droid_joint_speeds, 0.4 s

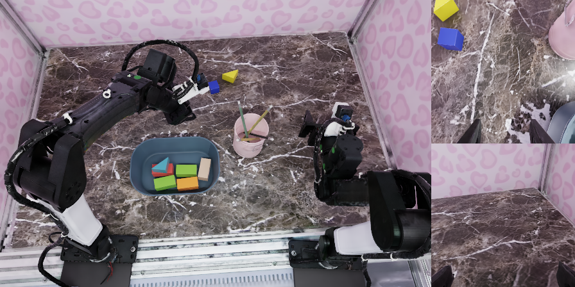R joints 0 89 13 65 2 3, 369 -310 110, 98 -4 -21, -5 -100 -5, 94. L joints -23 105 78 -37 19 36, 378 81 107, 23 -48 -85, -89 -45 1, 47. Camera -47 -10 851, 40 1 -92, 3 -100 0

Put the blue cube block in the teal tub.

[0.00, 0.00, 0.00, 0.00, 0.00, 0.00, 0.00, 0.01, 0.50, 0.63, -0.19, 0.06, 0.10, 0.49]
